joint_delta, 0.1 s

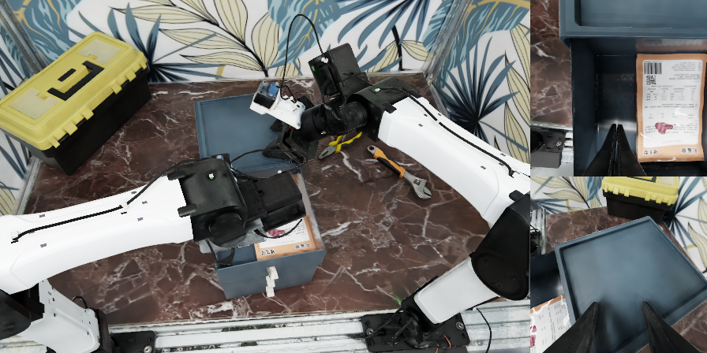R joints 28 87 79 -43 -27 -35, 318 -46 236, 26 68 -69, 95 -32 5, 60. L joints -73 91 85 -78 -24 -79, 159 36 195, 41 2 -91, 12 -99 3, 0. Camera -121 1 777, 55 -4 -83, -7 -100 0

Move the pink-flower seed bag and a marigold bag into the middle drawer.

R498525489480511485499 L509482479565516509530
